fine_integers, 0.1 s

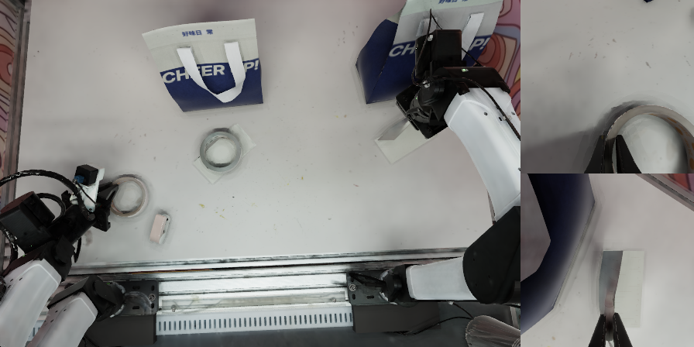R 355 -369 98, 16 -31 -94, -86 -50 1, 8. L 239 313 24, 67 -30 -68, -42 -91 -1, 12. Camera 128 -26 773, 17 0 -99, -4 -100 -1
35502,-36854,9824,25349,-14517,4429,822,23928,31302,2359,26735,-5970,11728,1176

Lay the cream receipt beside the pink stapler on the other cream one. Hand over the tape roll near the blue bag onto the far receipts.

32415,-38475,7039,25182,-15009,4203,0,23147,31096,1587,26827,-5866,11234,0
